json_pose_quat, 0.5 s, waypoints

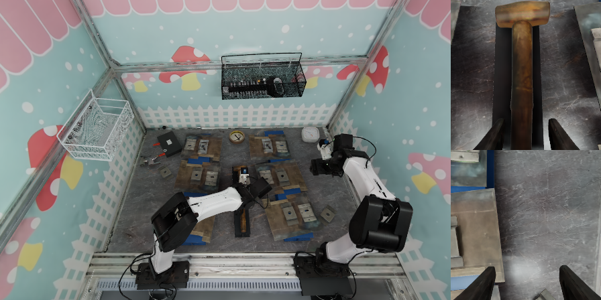R 363 -373 139, 40 1 -91, 2 -100 0, 67. L 290 -26 81, 56 -1 -83, -4 -100 -1, 47. Camera -94 45 906, 61 0 -80, -3 -100 -2
{"right": {"position": [0.363, -0.373, 0.139], "rotation": [0.002, -0.978, -0.008, -0.207], "gripper": 0.067}, "left": {"position": [0.290, -0.026, 0.081], "rotation": [0.000, 0.956, -0.020, 0.294], "gripper": 0.047}}

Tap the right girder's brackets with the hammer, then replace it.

{"right": {"position": [0.362, -0.373, 0.140], "rotation": [-0.002, -0.978, -0.008, -0.208]}, "left": {"position": [0.296, -0.022, 0.065], "rotation": [-0.002, 0.956, -0.018, 0.294], "gripper": 0.046}}
